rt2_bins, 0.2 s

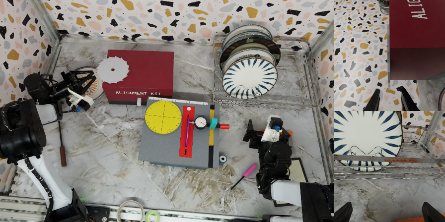R 351 -310 88, 96 -9 -26, -8 -100 5, 93. L 468 330 138, 60 -80 0, 0 0 -100, 29. Camera -7 22 887, 43 2 -90, 8 -100 1

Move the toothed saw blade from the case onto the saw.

0 128 128 128 128 128 128 0 134 121 127 126 130 131 173
